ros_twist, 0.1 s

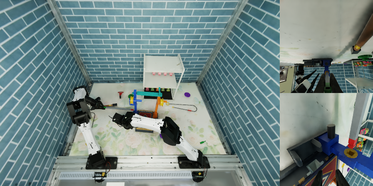R 300 90 80, 66 -22 -71, 71 -12 70, 24. L 386 348 73, -6 -70 -71, 100 -9 0, 10. Camera -122 58 892, 63 -1 -78, -1 -100 0

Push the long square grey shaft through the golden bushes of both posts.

right_twist: {linear: {x: 0.006, y: 0.006, z: 0.007}, angular: {x: -0.02, y: -0.01, z: -0.01}}
right_gripper: {position: 0.024}
left_twist: {linear: {x: -0.013, y: -0.026, z: -0.011}, angular: {x: -0.07, y: -0.02, z: -0.05}}
left_gripper: {position: 0.000}
